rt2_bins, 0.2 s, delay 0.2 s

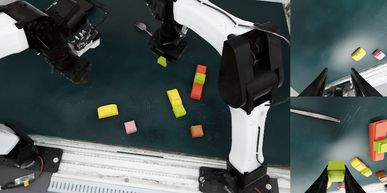R 347 -69 90, 6 4 -100, -45 -89 -6, 31. L 230 175 134, 16 -9 -98, -49 -87 0, 54. Camera -106 -56 700, 45 5 -89, 12 -99 1

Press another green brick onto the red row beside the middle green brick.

0 134 94 112 125 134 146 255 128 128 128 128 128 128 109
